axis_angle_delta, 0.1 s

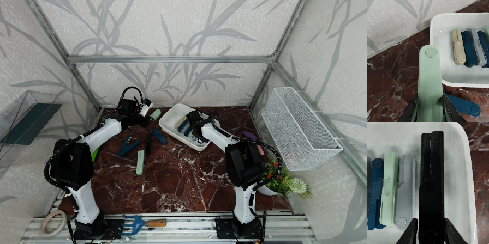R 445 -185 80, 46 -25 -85, -58 -81 -8, 32. L 518 133 146, 62 -42 -66, -56 -83 1, 30. Camera -47 -60 795, 64 0 -77, -1 -100 0

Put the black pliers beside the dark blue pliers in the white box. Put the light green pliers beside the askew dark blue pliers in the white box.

right position: -0.1 0.4 -2.9; rotation: 0.26 0.82 0.50 1.9; gripper: 2.5
left position: 0.0 0.0 0.0; rotation: 0.04 0.01 1.00 0.1; gripper: 2.3
